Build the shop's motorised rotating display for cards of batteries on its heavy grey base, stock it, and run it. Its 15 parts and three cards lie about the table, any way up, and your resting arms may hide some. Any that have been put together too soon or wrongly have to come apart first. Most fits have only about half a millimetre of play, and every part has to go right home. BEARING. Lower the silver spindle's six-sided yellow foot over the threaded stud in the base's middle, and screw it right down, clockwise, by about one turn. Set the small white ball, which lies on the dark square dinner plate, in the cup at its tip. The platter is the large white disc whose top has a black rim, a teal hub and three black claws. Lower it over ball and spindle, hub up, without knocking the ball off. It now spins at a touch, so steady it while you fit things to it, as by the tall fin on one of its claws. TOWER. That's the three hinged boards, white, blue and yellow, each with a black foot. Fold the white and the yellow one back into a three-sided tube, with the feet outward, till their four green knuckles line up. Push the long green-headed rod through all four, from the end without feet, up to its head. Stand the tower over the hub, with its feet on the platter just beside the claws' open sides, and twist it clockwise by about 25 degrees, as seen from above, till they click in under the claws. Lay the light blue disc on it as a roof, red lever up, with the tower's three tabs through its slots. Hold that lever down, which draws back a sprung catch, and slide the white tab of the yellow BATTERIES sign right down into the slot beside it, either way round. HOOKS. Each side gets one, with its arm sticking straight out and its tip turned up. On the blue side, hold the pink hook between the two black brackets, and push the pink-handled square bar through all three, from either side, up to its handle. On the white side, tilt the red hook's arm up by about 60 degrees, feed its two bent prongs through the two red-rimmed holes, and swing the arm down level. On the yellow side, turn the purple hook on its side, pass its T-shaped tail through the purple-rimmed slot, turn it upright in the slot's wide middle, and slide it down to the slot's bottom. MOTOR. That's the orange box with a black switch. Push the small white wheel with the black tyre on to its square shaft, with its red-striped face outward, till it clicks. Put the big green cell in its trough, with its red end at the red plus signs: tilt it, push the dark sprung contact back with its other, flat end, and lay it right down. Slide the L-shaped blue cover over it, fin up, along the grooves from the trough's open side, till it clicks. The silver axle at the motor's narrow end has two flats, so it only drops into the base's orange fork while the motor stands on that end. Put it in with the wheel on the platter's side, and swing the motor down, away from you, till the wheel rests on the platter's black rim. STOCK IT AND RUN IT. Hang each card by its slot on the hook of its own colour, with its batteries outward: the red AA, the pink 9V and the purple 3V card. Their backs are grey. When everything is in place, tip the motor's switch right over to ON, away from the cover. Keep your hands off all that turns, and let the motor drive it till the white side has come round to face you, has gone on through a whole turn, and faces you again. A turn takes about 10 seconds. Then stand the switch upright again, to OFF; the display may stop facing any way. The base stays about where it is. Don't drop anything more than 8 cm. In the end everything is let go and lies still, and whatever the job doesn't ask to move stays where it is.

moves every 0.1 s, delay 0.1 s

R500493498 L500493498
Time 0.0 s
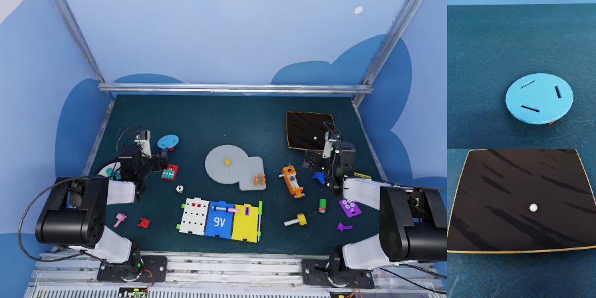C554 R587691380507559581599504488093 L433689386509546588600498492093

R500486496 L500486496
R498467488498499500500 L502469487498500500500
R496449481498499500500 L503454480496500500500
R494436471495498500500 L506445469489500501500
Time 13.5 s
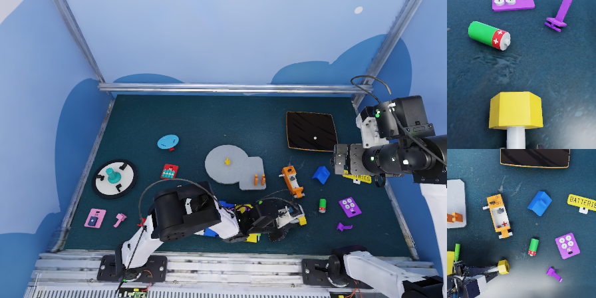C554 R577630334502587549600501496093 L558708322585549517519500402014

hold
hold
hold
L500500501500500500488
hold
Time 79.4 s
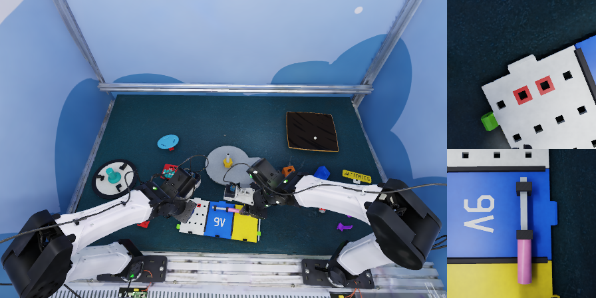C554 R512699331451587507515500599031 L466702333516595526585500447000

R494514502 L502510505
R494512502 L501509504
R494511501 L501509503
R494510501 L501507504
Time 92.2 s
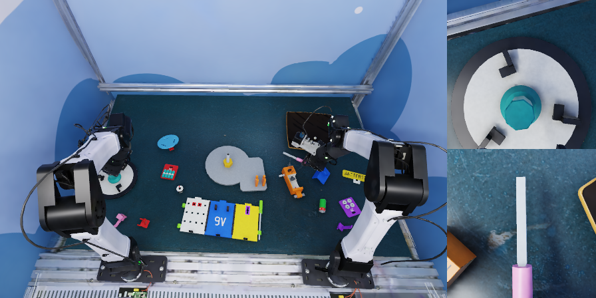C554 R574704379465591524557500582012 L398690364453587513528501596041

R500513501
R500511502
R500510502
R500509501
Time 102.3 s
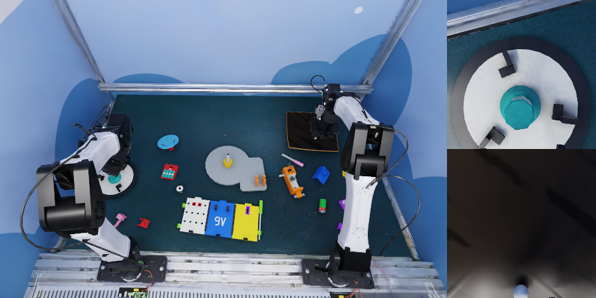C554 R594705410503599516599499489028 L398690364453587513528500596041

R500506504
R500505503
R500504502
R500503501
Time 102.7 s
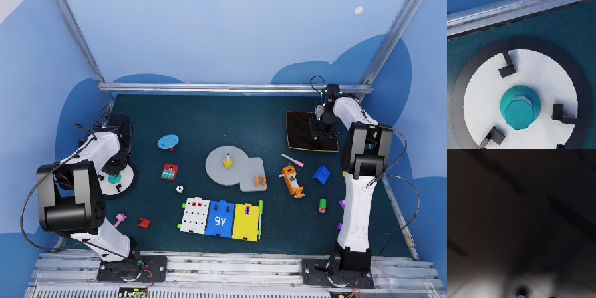C554 R595707411503599516599499489028 L398690364453587513528500596041

R500502500
hold
hold
hold
R500502499
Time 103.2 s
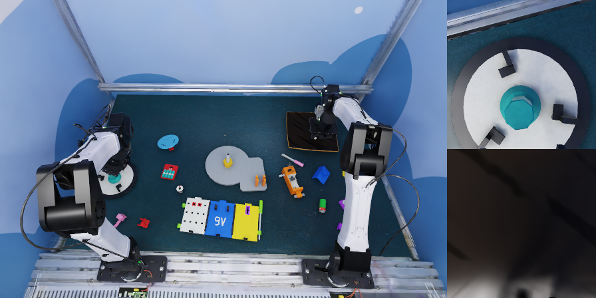C554 R595707411503599517599499489028 L398690364453587513528500596041

R500502499
R500502498
R500502498
R500502498
R500502498
R500502498
hold
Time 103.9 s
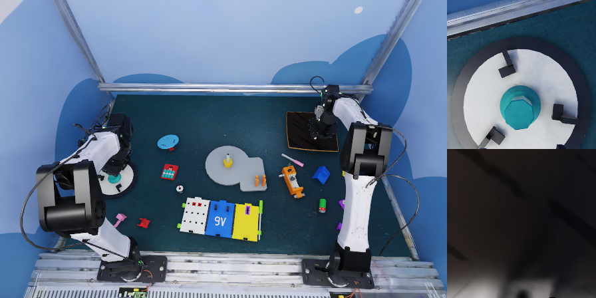C554 R595707411503599517599499489028 L398690364453587513528500596041

hold
hold
R500500500500500500495
R500500500500500500495
R500500500500500500495
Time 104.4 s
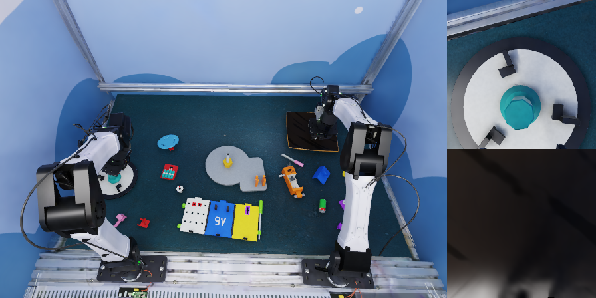C554 R595707411503599517599499489025 L398690364453587513528500596041

hold
hold
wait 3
R500500500500500500495
R500500500500500500495
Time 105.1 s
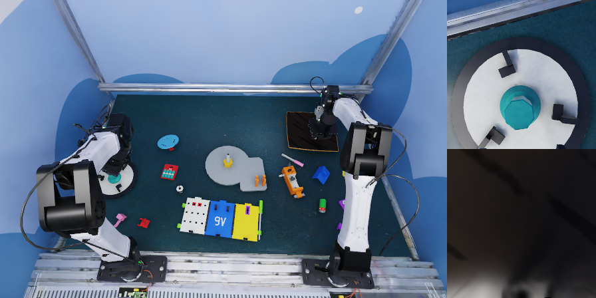C554 R595707411503599517599499489021 L398690364453587513528500596041

R500499500500500500494
R500500500500500500494
R500500500500500500494
hold
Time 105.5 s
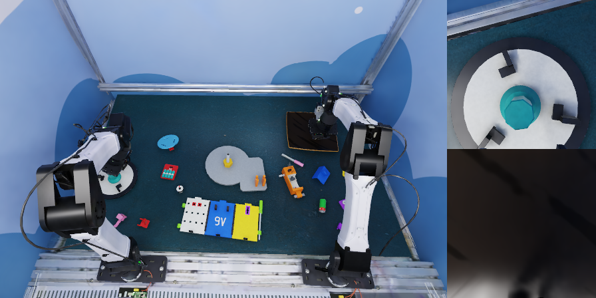C554 R595707411503599517599499489012 L398690364453587513528500596041

hold
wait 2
R500500500500500500495
R500500500500500500495
R500500500500500500495
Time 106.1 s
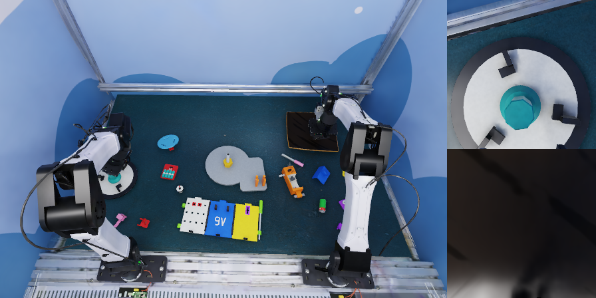C554 R595707411503599517599499489010 L398690364453587513528500596041

R500500500500500500495
R500500500500500500495
R500499500500500500507
hold
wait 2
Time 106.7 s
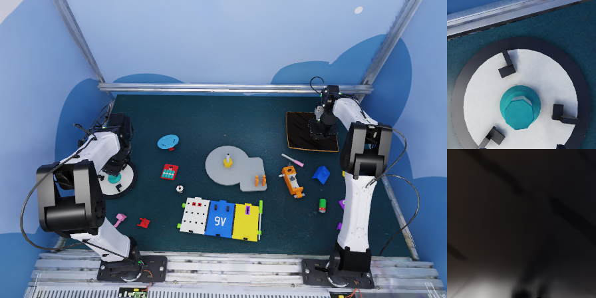C554 R595707411503599517599499489010 L398690364453587513528500596041

R500496500
R500493500
R496483499501499501500
R492474497
R477464492502495501500
R462455488505491501500
R443449483508486502500
R433447480510483503500
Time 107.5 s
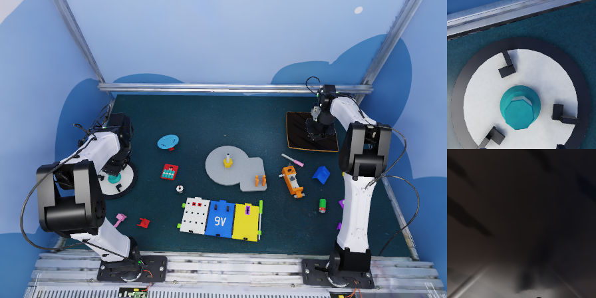C554 R588704407502599514600499494010 L398690364453587513528500596041

R429453481511482504500
R429460482511483504500
R430468480510483504500
R429471480510483504500
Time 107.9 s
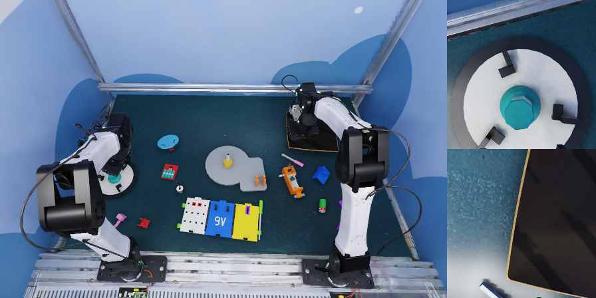C554 R565694400497598520599501514010 L398690364453587513528500596041

R429471480511483505500
R428471481512483506500
R428472480512483506500
R428473481512483506500
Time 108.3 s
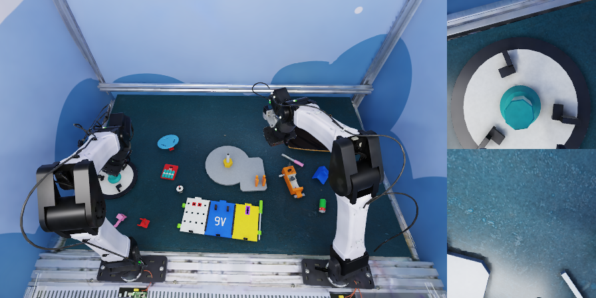C554 R541691392490597524594501534010 L398690364453587513528500596041

R428477481511484506500
R429480480511484506500
R434483482511486506500
R439486484510487506500
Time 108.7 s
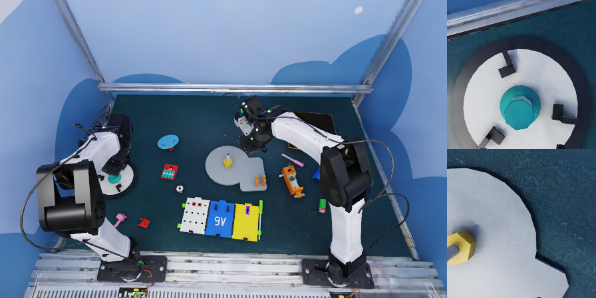C554 R517689384482595527585501553010 L398690364453587513528500596041

R456488491508491505500
R469491498507495504500
R483492504505499503500
R490492508505500503500
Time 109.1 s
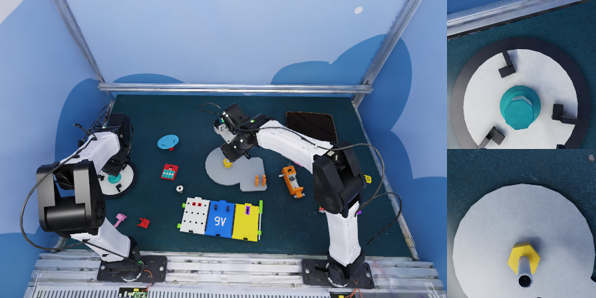C554 R503687378475593529578501563010 L398690364453587513528500596041

R495492509504501502500
R496491510504501502500
R496491509504501502500
R496491508504501502500
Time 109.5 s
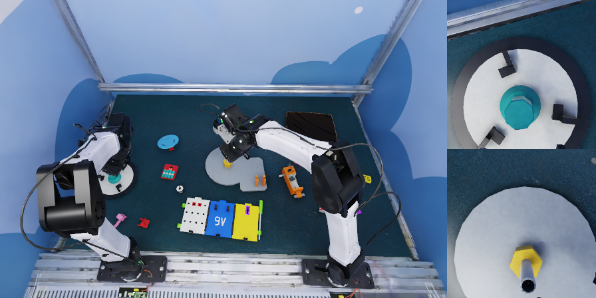C554 R502688378475592529577501563010 L398690364453587513528500596041

R496492507504501502500
R497494506503501502500
R498495504
R499496502
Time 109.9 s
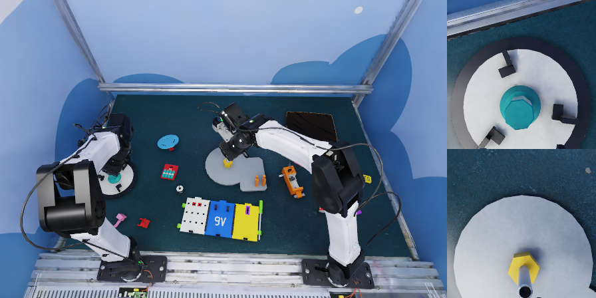C554 R502686380474591532578500563010 L398690364453587513528500596041

R499497500
hold
hold
hold
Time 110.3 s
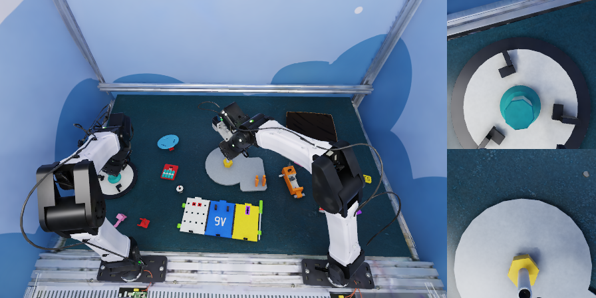C554 R501686381474591533578500562010 L398690364453587513528500596041

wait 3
R501500500
R502501501
R503505501
R503508501
R504510500
R505513498
R505515497
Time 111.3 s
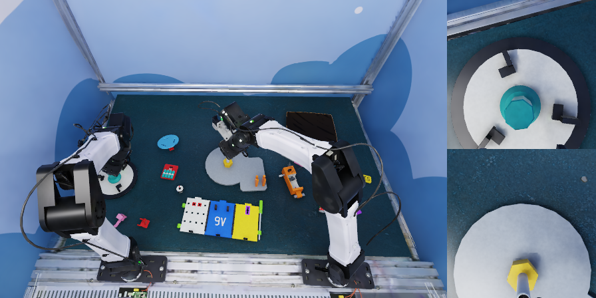C554 R501686382473590534578500562010 L398690364453587513528500596041

R504514497
R503513497
R503513497
R504514497
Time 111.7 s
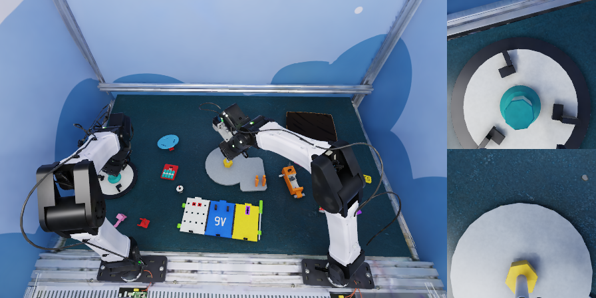C554 R501687382472590535578500562010 L398690364453587513528500596041

R504514496498500498500
R504513496497500498500
R504512496497500498500
R504512496497500498500
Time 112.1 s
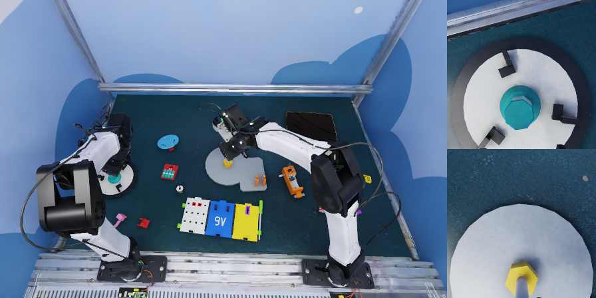C554 R501688382472589535578500562010 L398690364453587513528500596041

R504512496497500498500
R504512496497500498500
R504511497498500498500
R503509498
R502505499
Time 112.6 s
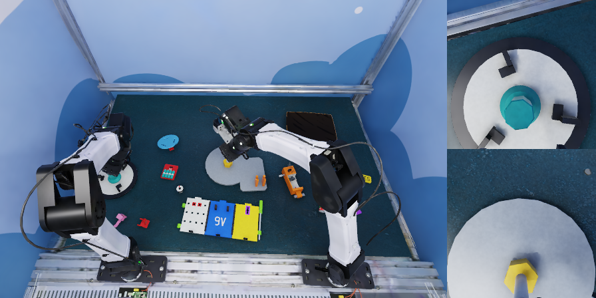C554 R502690381473590534579500562010 L398690364453587513528500596041

R500503499
R501503499
R501503500
R500503499
R501503499
R501503499
R501503499
R501503499
R501503499
R501503499
R501503500499500499509
R501503499
R501503500
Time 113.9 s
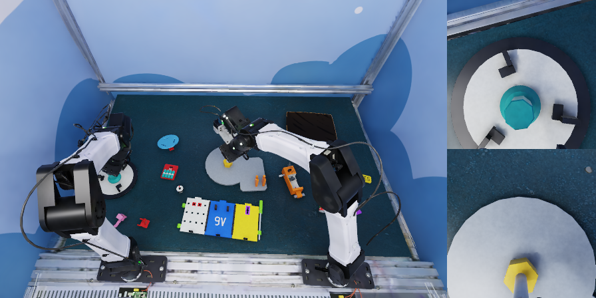C554 R502690381473590533579500562010 L398690364453587513528500596041

R501503500
R500503499
R500503499499500500514
R501503500499500500513
R500502499499499500508
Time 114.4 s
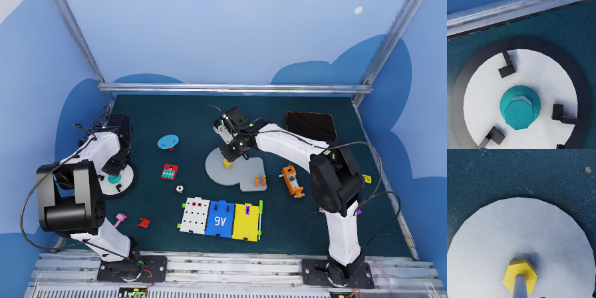C554 R502691381474591533579500562019 L398690364453587513528500596041

R499494499
R498488500
R498488501
R498488501
R498489501
R498489501
R498489501
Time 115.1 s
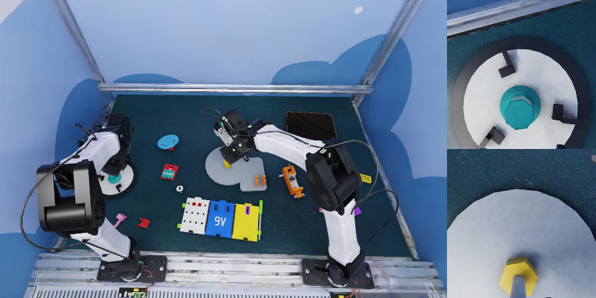C554 R503694381475592531579500562023 L398690364453587513528500596041

R498491501
R499494500
R500496499
R502491497
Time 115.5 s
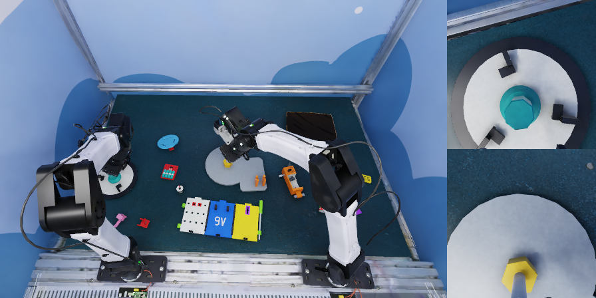C554 R503691381474591533578500562023 L398690364453587513528500596041

R504486495
R506478493
R508474491
R507479492
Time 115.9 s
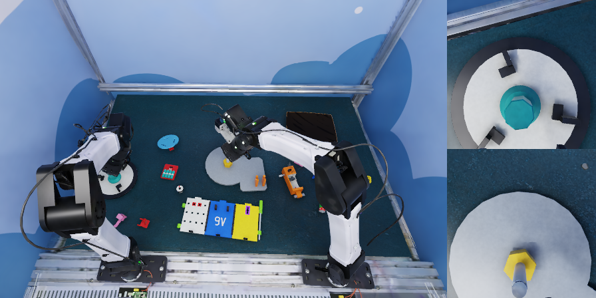C554 R504686379473591533578500562023 L398690364453587513528500596041

R506484494
R503493497
R501497499
R500498501
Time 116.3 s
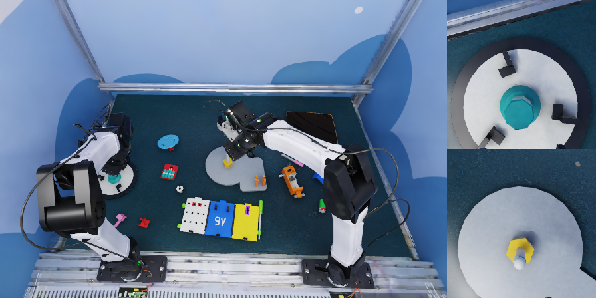C554 R506682377474591532578500562023 L398690364453587513528500596041

R499497502
R498497502
R498497503
R498497502
